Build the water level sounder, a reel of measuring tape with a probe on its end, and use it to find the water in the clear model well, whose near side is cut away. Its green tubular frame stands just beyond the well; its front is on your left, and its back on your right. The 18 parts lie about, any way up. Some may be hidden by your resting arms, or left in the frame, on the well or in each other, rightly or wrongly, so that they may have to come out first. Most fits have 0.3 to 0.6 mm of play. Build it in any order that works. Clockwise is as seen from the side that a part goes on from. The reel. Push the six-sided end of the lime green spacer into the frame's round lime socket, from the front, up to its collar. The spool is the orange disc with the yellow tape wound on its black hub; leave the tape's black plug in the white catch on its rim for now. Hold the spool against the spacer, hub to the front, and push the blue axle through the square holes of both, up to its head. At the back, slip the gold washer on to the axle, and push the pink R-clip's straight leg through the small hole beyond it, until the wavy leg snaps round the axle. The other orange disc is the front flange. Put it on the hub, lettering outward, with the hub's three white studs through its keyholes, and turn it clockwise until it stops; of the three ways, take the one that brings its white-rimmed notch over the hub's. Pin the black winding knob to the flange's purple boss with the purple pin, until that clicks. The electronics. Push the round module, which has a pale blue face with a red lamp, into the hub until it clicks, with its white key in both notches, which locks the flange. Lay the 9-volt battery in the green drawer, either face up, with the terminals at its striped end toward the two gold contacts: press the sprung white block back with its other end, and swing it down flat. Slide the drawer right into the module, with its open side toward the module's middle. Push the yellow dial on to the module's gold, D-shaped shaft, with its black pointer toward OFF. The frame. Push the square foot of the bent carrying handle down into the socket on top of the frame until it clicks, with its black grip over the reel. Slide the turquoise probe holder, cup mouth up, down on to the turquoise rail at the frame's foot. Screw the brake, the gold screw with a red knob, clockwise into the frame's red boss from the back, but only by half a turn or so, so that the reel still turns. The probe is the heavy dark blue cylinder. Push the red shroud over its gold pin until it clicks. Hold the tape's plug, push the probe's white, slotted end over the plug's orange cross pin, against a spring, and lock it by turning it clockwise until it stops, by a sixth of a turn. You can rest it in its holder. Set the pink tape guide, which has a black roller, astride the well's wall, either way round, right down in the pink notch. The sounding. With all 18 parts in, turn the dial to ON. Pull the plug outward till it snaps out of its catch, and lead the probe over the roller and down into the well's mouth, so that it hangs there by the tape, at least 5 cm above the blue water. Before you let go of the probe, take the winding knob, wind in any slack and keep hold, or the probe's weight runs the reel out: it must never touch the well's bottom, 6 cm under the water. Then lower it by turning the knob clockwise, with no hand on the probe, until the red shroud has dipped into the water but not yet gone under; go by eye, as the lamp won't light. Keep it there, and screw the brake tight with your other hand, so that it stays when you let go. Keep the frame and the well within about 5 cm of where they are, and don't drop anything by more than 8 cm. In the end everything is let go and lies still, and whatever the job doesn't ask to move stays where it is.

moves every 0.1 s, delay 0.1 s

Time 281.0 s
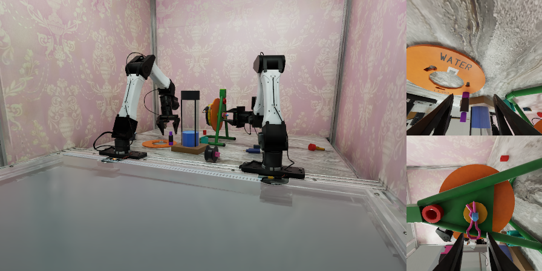C511 R525533545421500561498600498036 L455559556514594468589503546068

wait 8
L502506499
L504512497
L504511497
L506512499
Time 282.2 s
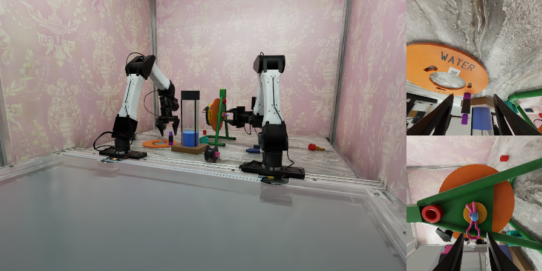C511 R525533545421500561498600498036 L455561554513593466589504546068

L507513501502499498500
L507514501502499498500
L507511501502499498500
L507511502502499498500
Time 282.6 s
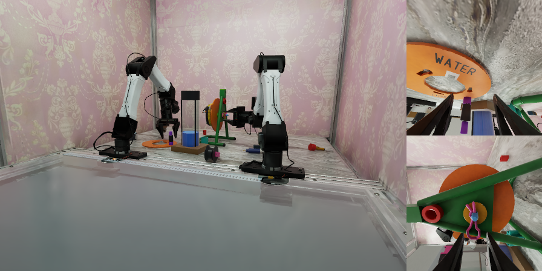C511 R525533545421500561498600498036 L455564553513593467589504546068

L507511501
L507512501
L507512500
L507510501
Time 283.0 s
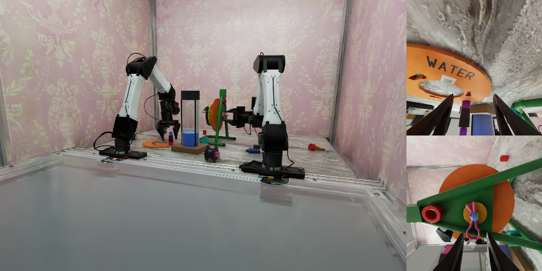C511 R525533545421500561498600498036 L456566552513594468589503546068

L505508501
L505506502
L504505502
L504505501
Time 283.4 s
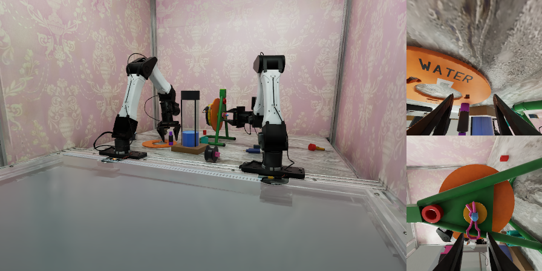C511 R525533545421500561498600498036 L456567552514594468589503546068

L504505501
L503504501
L503502500
hold
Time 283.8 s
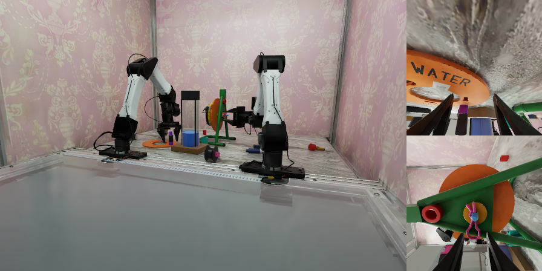C511 R525533545421500561498600498036 L457568553514594468588502547068

hold
hold
hold
L499500500500500499460
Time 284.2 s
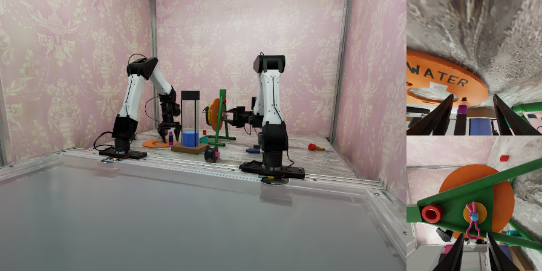C511 R525533545421500561498600498036 L457568553515594468588502547068

L499500500500500499460
L499500500500500499460
L500500501500500499460
L500500501500500499460
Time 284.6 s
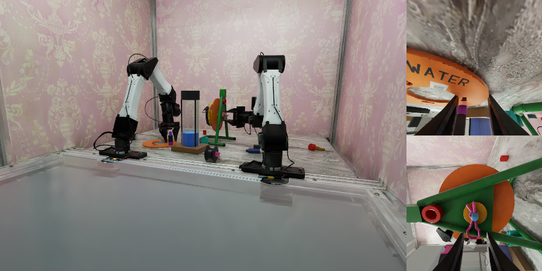C511 R525533545421500561498600498036 L457568552515594468588502547049

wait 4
R508500493 L501489500
R517500487 L501478500
R531497495495506501500 L507459501502506493490
R541489506490512502500 L513442502505512487490
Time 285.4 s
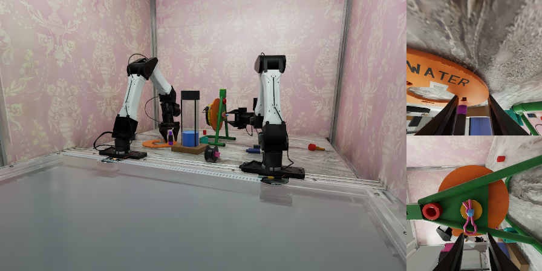C511 R528535543421501562498600496036 L458567552516593467589501546049

R542477521481520501483 L521434503511522478490
R542472531472527500483 L526435501515530471490
R529471526465531493490 L528444498518536468490
R520478513458533486500 L530450498521539466490
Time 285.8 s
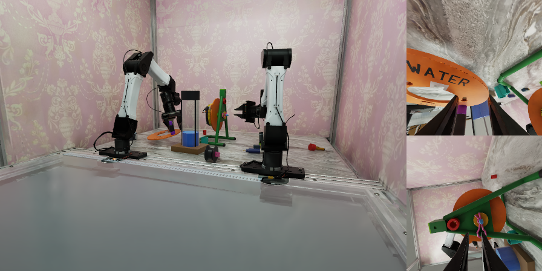C511 R540526549434510574495598483020 L464552554530591473594478527049

R501491485455528474500 L530454501525540466490
R486495464453523463500 L530454504529539465490
R479490448458515451500 L530456508533538466490
R478482436463508442500 L530459510536538466490
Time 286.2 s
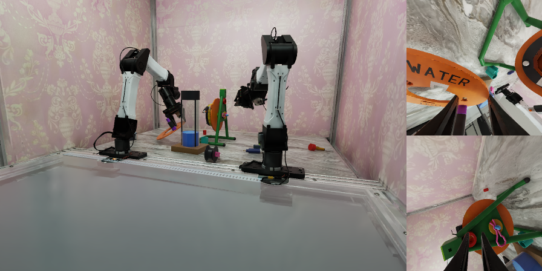C511 R538517553454540579503590456019 L472543553548584474585448487049

R481478435470500435500 L530463510538537467490
R488479438476495431500 L529467510540537467490
R494486452482491431500 L529472510542536467490
R500499468485490433500 L529474510545536467490
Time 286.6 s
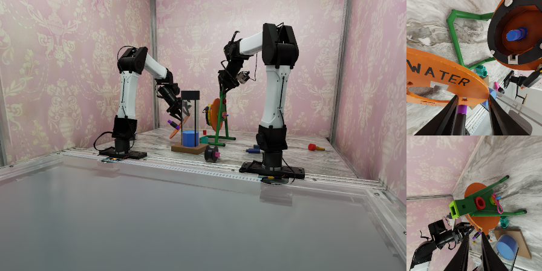C511 R521503541479570569546569445019 L478537555563575478556437446049

R495504483489488435500 L529476511548535467490
R488496493494486437500 L529477513551535466490
R491498504498487447500 L529479513553534466490
R498504511500490456500 L528481513555533465490
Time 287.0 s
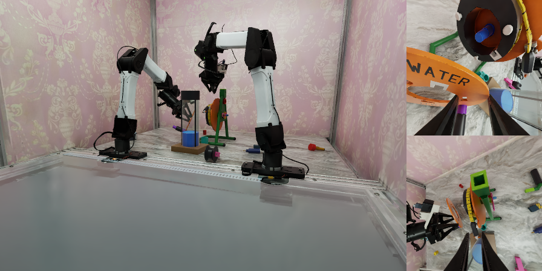C511 R508504539510578562584528453019 L484538556574564480519452414049

R518514517500495469500 L526485512557531466490
R528516523501499480500 L525488511558530466490
R528514522502501488500 L522492508559529466490
R524513522503501492500 L520494506560528465490
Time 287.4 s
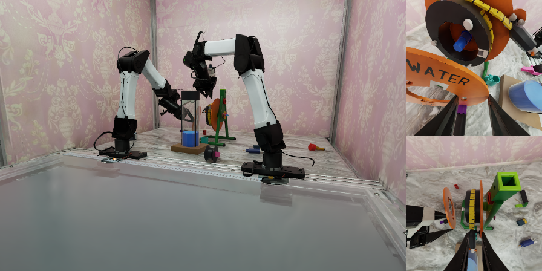C511 R508511544525574563591503460019 L488541556585550483484492402049

R515505514503500495500 L521498501557526467490
R509499507502500496500 L524498496555523469490
R507494502502501496500 L530489495543516476490
R507494499501501496500 L535480496531511482490
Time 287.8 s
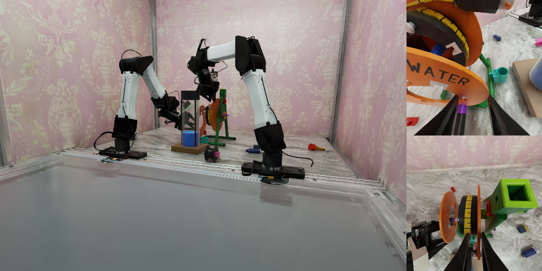C511 R512515549526572564592502460019 L492548553591537481467537413049

R507494499501501496500 L528475503521506486490
R507494499501501496500 L518477508515503490490
R507495499501501497500 L509483510510501493490
R506495499 L507486508507500495490
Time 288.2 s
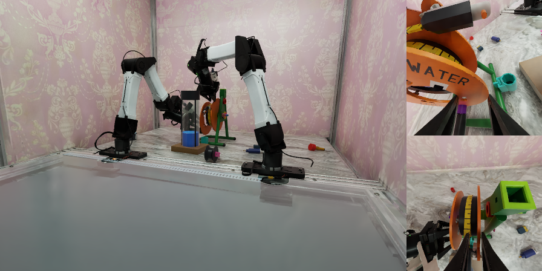C511 R512515549527572564592501460019 L498546550593531480465555424049

R505496498 L506487508506500495490
R504497498 L506487508506500495490
R503497498 L505488507505500496490
R502498498 L504491505504500497490
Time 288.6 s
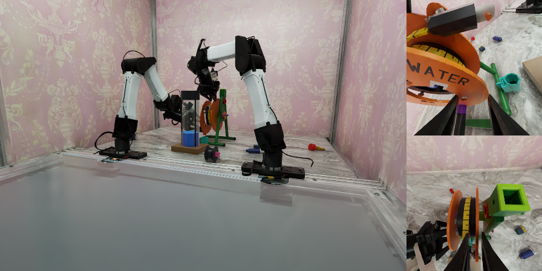C511 R513514549529571564592499460019 L499545552593530481466558426049

R502498498 L503493504503500498490
R501497499 L502494503
R501497499 L501495503
R500497499 L501496501
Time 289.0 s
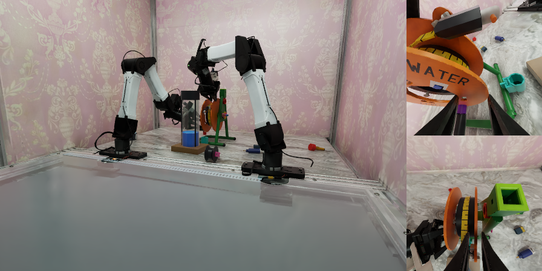C511 R513514549530571564591498459019 L500543553594529482467560427049

R500497499 L500498500
R500497499
R500497499
R499498499
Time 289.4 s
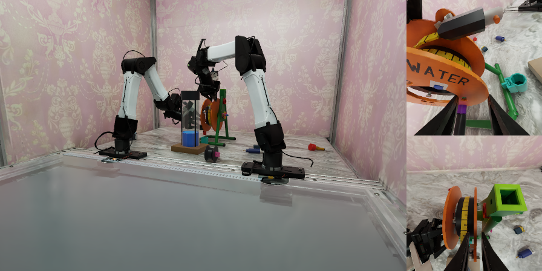C511 R513514549529571564591499459019 L500543553594529482468561427049

hold
hold
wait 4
R501504503500501499500
R502506505
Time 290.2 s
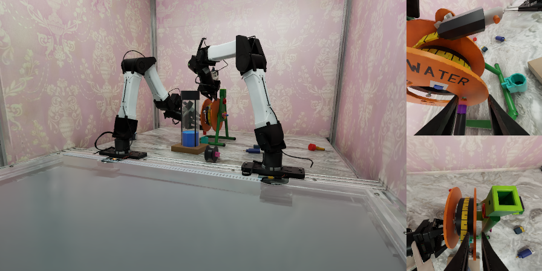C511 R514513549529571564591499459019 L500543553594529482468561427049

R503508507
R504510509500502499500
R504512510500503498500
R503514511500502498500
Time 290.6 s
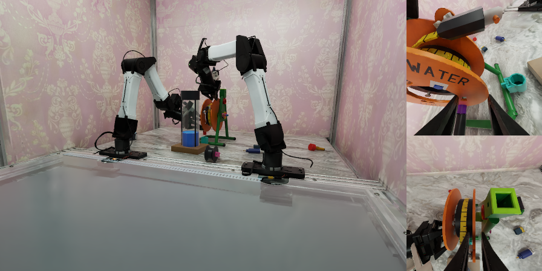C511 R514513549530571564591500459019 L500543553594529482467560427049

R502515510500502498500
R501516510
R501516508499501497500
R500517507499501497500
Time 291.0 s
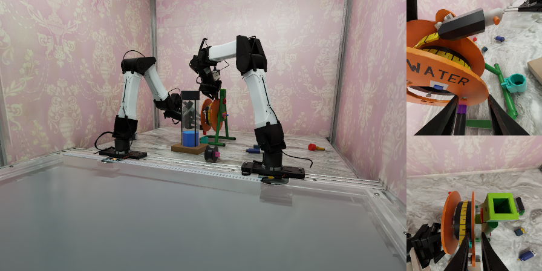C511 R515513550530570565591501457019 L500543553594529482468560427049

R500516506498501497500
R500516506498501497500
R500516506498501497500
R500514505
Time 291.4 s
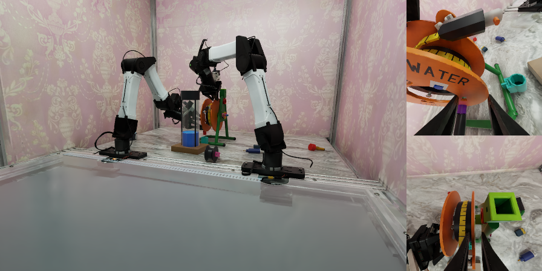C511 R515514551531570565590500457019 L500543553594529482468560427049

R500508503
R500502501
hold
R500500500500500500481
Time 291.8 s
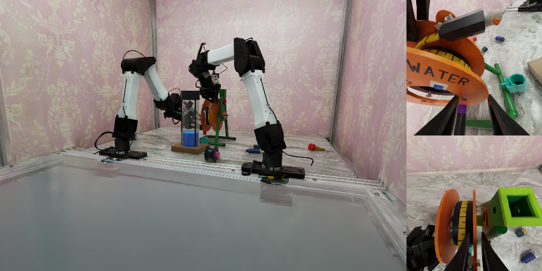C511 R515517552533570564590498457019 L500543553594529482468560427049

R500500500500500500481
R500500500500500500494
hold
hold
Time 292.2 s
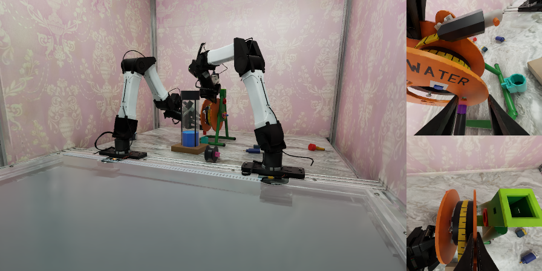C511 R515517552532570564590498457005 L500543553594529482468560427049

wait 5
L500499499497501499490
L499498499494502499490
L499497498492502498490
L499497498491502499490
L500498500492501499490
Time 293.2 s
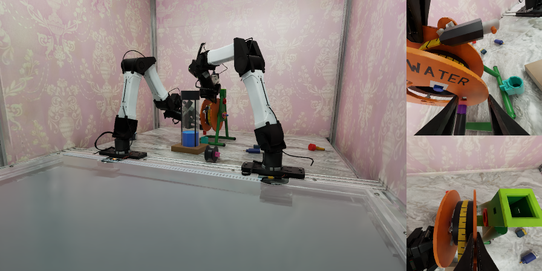C511 R515517552532570564590498457005 L500542551594527479467559426049

L500500502495500500490
L500501503496500500490
L500501504
L500501504
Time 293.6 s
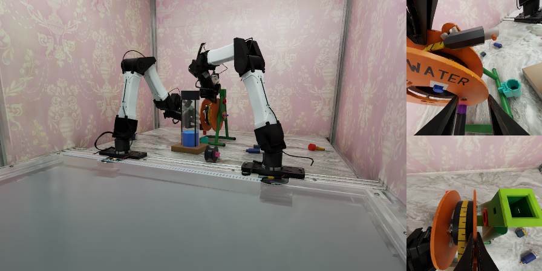C511 R515517552532570564590498457005 L499541551594525477467556424049

L501503504
L500505502
L500506501
L500504500
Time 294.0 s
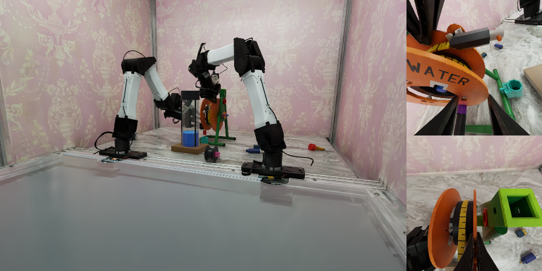C511 R515517552532570564590498457005 L500541552594524477467555424049

L500502500
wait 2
L500501501499499501490
L500501501498499502490
L500501501498499502490
hold
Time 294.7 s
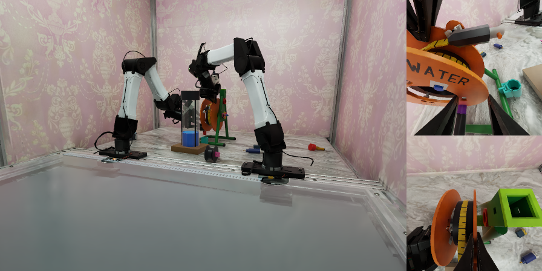C511 R515517552532570564590498457005 L500541552594525476466553422049

hold
hold
hold
hold
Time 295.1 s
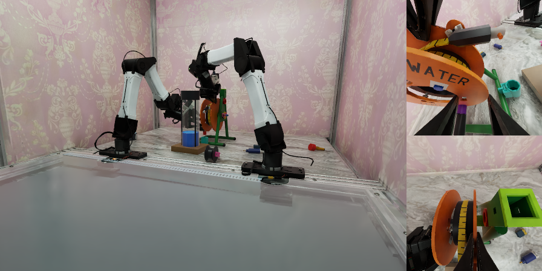C511 R515517552532570564590498457005 L500541551594525476466552422049

hold
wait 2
L501500500
L502500499
L503500497
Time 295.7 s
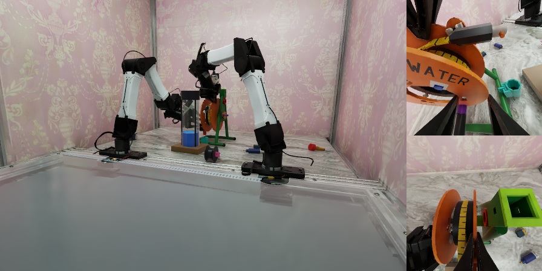C511 R515517552532570564590498457005 L500542552594526477466552421049

L503499496
L503499496501501499490
L504498495502502498490
L503498494502502498490
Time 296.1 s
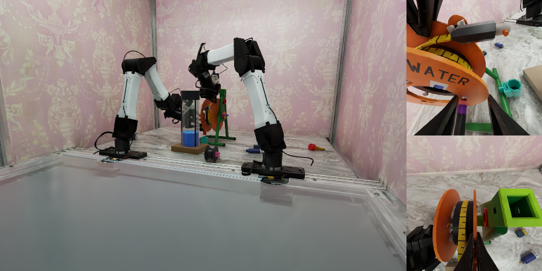C511 R515517552532570564590498457005 L500542552594526478467551421049

L503498494502502498490
L502499495
L502499495
L502499495
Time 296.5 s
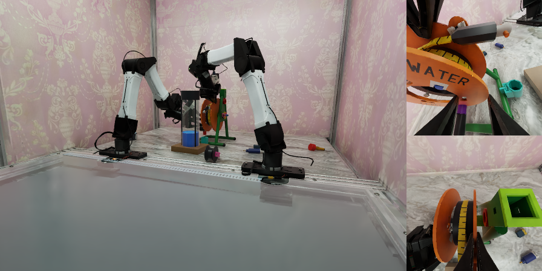C511 R515517552532570564590498457005 L500541552594526478467552421049

L502500494
L501500495
L500501495
L500500496
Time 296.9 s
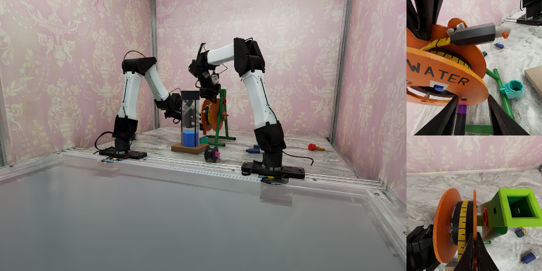C511 R515517552532570564590498457005 L500541552594525478467553422049

L500500496
L500500497
L500499497
L500499498
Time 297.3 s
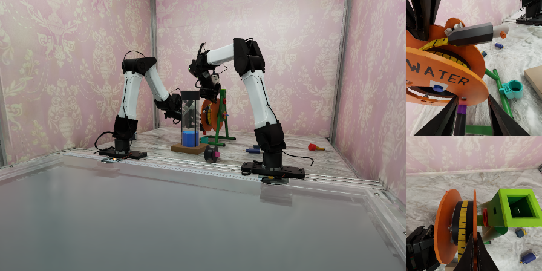C511 R515517552532570564590498457005 L500542552594525477467553422049

L500499498
L500499498
L500499498
L500499498
L500499498
L500499498
L500499498
L500498498
L500497497499502500490
L500497497
L500497498
L500497498
L500497499498501500490
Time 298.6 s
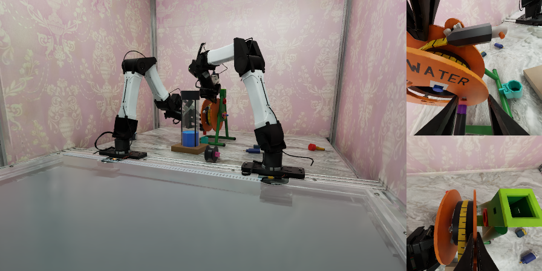C511 R515517552532570564590498457005 L500542551594526477467553422049

L501498498
L501498498
L501499498
L501499498
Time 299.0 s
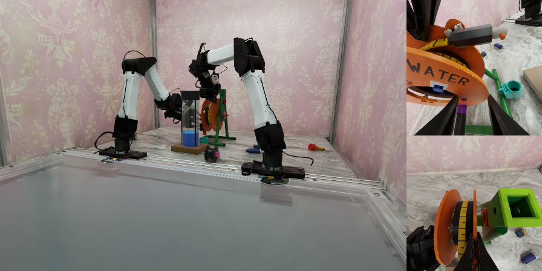C511 R515517552532570564590498457005 L500541551594526477466552422049

L501499497
L501499497500501499490
L501499497
L501499497
L501499498501501498490
L501499498
L501500499
hold
L501500500
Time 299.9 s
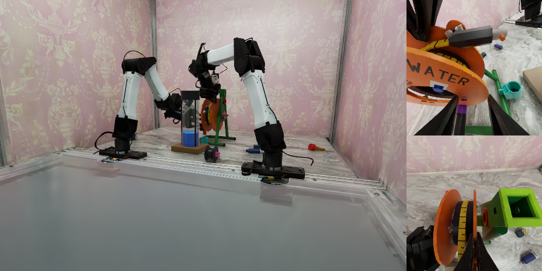C511 R515517552532570564590498457005 L500541551594525477467552421049

L501500501
L501501500
hold
L501501499501501499490
L501500498500501500490
L500499498
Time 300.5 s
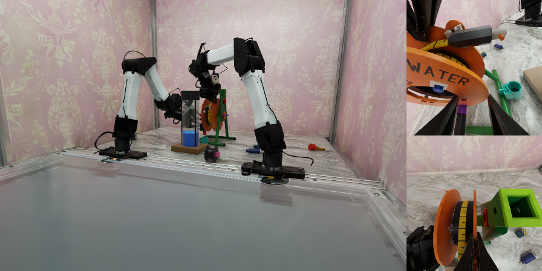C511 R515517552532570564590497457005 L500541551594525477467553422049

L500499498499501501490
L500498498
L499497498
L500498499
L500499499499501500490
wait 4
L501499498
L502498496
L502498497
L502499498
L502499498
L502499498
L502500498
L502500498
L502501497
L502501496
L502501496
L501501496500501499490
L501500496
L501499496
L501499497501501499490
L501499499
L501500500
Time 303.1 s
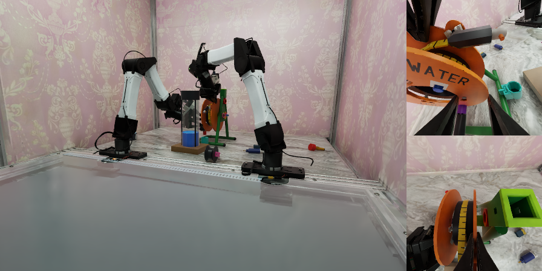C511 R515517552533570564590497457005 L501541551594525477467552422049

L501500501
L502501501
L502501501
L502502500
L501502500
L500502499
L500502498499501500490
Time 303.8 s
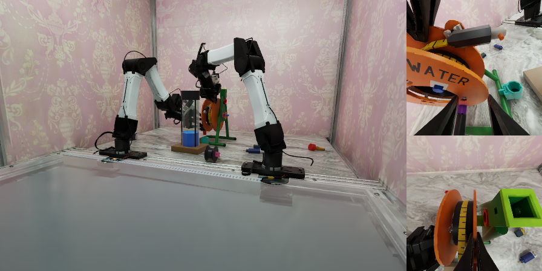C511 R515517552533570564590497457005 L501542551594524476467553422049

L499500497
L499499497
L499498497
L498497497498501501490
L499499498499501500490
L500500499
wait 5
L501499498
L502498497
L502498497
L503497498
L503498498
L503499498498501500490
L503500498
L503500498
L503501497
L502502497
L502501496499501500490
L501500496
L501500496500500500490
L502499496
L502499497
L502498498501500499490
L503499499
L503499499
L503500500
L504501500
L503502500500500500490
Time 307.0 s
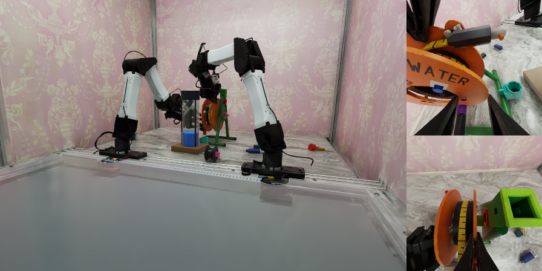C511 R516517552533570564590497457005 L501542551594524476466553422049

L503503499
L502503498
L501503496499500501490
L501501495
L500500494498501501490
L500499494
L500497494497501501490
L501498495498501501490
L502500497499500500490
L502500497
L502500497
L501499497
L501500497
L501500497
L502500497
L502500497
L502500497
L502500497
L502499497
L501500497
L501500497
L502500497
L501500499
L501500500
L499501502500500500490
L497501503500499501490
L496501503
L495501503500500500490
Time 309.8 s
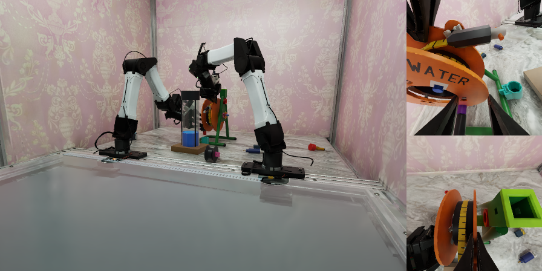C511 R516517552533570563590497457005 L501542551594524476466553422049

L494501503
L494501503
L494501503
L494501503
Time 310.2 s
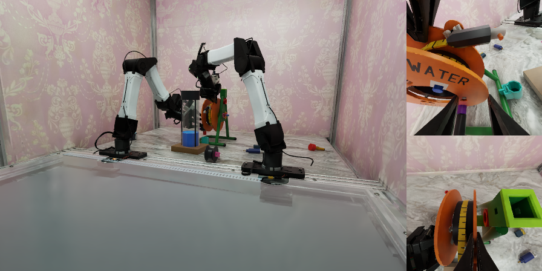C511 R516517552533570563590497457005 L501542551594524476466553422049

L494501503
L494501503
L495501503
L496501503
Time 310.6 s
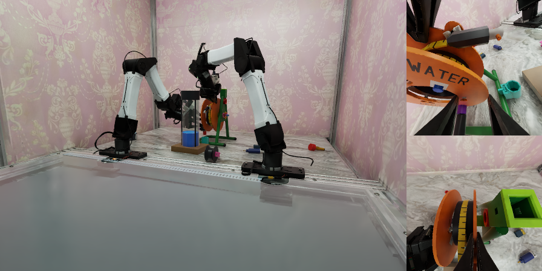C511 R516517552533570563590497457005 L500541551594524474466553422049

L498502504
L500503505502497502490
L501503505502497502490
L501503505502497502490
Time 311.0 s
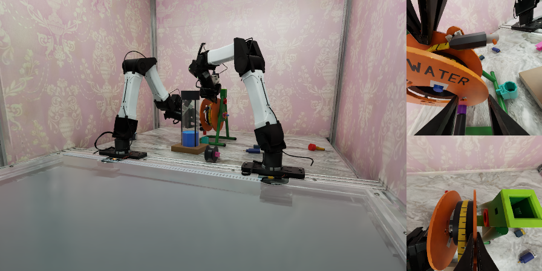C511 R516517552533570564590497457005 L499541550594522473465552422049

L501503506502497502490
L501503505502497502490
L501503505502497502490
L503504505502497502490
L504504504501496502490
L504504504501496502490
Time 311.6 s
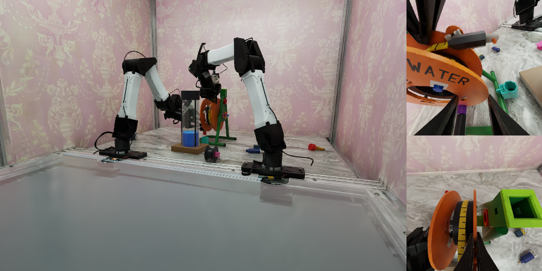C511 R516517552533570564590497456005 L500541550594523473465552422049

L503503503501497502490
L502503503
L502502502
L502502502
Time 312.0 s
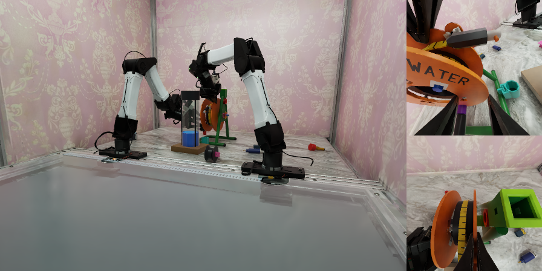C511 R516517552533570564590497456005 L500541551594523474465553422049

L502502502
L501502502
hold
hold
